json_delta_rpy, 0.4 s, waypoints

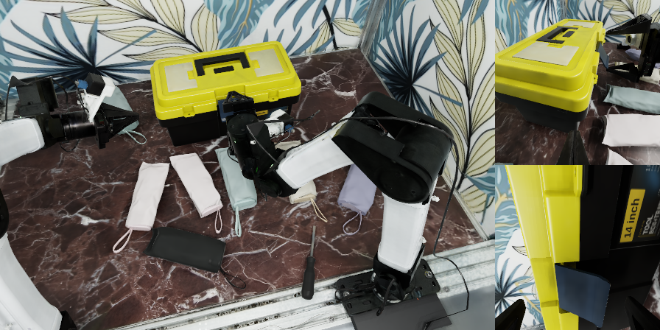R 423 -83 143, 98 2 -20, -20 -2 -98, 94. L 449 146 157, 26 -92 -30, -96 -28 2, 0. Camera -104 8 722, 54 -12 -83, -23 -97 0

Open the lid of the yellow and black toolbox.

{"right": {"position": {"x": -0.3, "y": -0.9, "z": 4.4}, "rotation": {"roll": 0.3, "pitch": -0.6, "yaw": -0.2}}, "left": {"position": {"x": 0.0, "y": -0.5, "z": -0.4}, "rotation": {"roll": -0.2, "pitch": -0.1, "yaw": 0.1}, "grip": 0.01}}
